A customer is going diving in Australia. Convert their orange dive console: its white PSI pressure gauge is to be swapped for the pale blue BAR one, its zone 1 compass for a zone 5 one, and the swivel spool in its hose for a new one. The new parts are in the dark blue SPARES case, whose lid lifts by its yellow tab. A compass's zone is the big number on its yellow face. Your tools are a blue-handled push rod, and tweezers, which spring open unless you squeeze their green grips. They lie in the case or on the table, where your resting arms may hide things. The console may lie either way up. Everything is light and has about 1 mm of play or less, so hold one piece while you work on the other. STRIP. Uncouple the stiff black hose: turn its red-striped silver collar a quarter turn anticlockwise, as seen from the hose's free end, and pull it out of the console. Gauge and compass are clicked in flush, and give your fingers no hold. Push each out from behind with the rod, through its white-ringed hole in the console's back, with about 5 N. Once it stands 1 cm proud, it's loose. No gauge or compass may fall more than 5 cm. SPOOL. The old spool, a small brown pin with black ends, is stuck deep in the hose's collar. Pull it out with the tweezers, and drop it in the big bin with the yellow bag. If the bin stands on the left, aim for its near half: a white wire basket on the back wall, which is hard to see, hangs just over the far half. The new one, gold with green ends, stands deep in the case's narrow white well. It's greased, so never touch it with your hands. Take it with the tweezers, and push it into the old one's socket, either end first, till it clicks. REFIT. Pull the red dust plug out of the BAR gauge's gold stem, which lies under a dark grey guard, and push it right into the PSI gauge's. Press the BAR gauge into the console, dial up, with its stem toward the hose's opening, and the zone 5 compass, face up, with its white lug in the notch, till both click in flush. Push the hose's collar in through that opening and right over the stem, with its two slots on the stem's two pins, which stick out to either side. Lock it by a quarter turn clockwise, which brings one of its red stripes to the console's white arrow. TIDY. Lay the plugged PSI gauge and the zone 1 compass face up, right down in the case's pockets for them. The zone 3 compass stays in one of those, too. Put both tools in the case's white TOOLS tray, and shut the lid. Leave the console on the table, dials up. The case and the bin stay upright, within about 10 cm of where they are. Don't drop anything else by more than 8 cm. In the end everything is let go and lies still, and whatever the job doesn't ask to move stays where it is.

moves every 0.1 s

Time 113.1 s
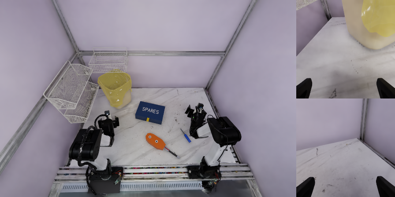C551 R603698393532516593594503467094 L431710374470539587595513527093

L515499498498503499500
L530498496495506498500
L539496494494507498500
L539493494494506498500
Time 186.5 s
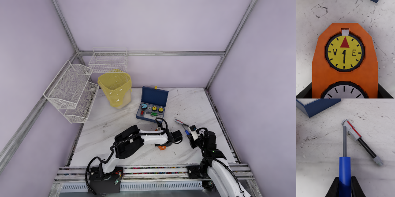C551 R582714343469562572588491546016 L530724337491590542598501519068

R494479507511498505490
R494482507509498505490
R494485507508498504490
R494486507507498504490
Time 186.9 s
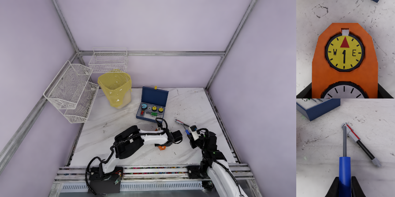C551 R582713343469560573589490545016 L530724337490590541598502519068

R494486507507498504490 L502499501
R495485507507498504490 L502499501
R495486507507498504490 L502499501
R496488507507498503490 L502499501
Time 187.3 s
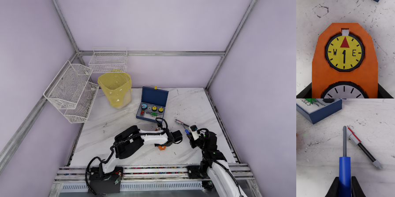C551 R581711343466558574588492546016 L530724337490591541598502519068

R498491506505499501490 L502499501
R499494504503499500490 L502499501
R500497502 L502499501
L502499501
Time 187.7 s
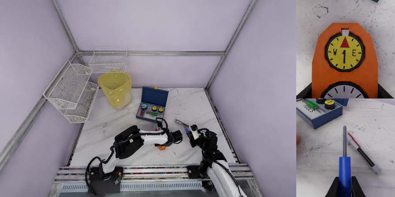C551 R580709344465555576588491547016 L530724337490591541598502519068

hold
hold
hold
hold
hold
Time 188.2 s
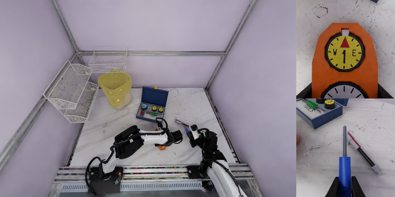C551 R580710344465555576588491547016 L530724337490591541598502519068

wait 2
L499485500501501500490
L499470500501502499490
L499466501
L495458501502508497490
L491456500503513496490
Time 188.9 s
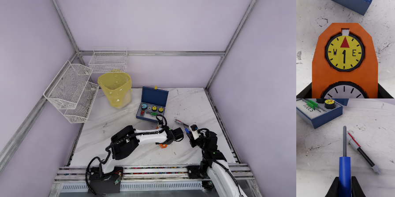C551 R580710344465555576588491547016 L532714338496590544599497516068

L488467499502513498490
R488489498502495505490 L485467499502517498490
R476480497504489509490 L486467500502520497490
R465470495506484513490 L486463499503524496490
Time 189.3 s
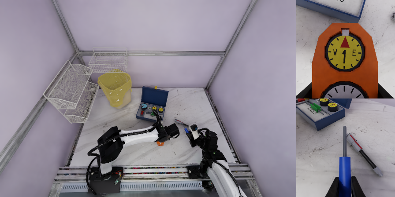C551 R578708344460553575586493550016 L526701338506589545600493500068

R459465494507480516490 L490455501504526493490
R456463493508479517490 L495452502505528491490
R456462494509479517490 L497454501505529490490
R456460493509479518490 L497456500505530491490
